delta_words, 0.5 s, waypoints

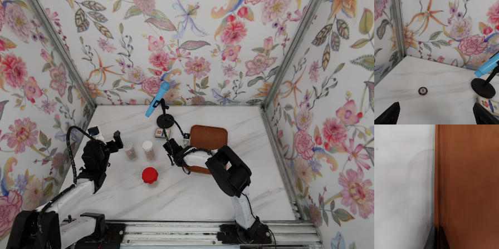R -11 874 502, 12 79 61, 98 -1 -17, 5. L -374 694 501, -13 17 98, 98 -14 15, 93. Camera 898, -1 78 63, 100 1 0

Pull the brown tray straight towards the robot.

R right 4 down 1 near 91 tipnear 3 cw 1 tipleft 1 close 4 L right 14 down 5 near 1 tipnear 6 cw 2 tipleft 1
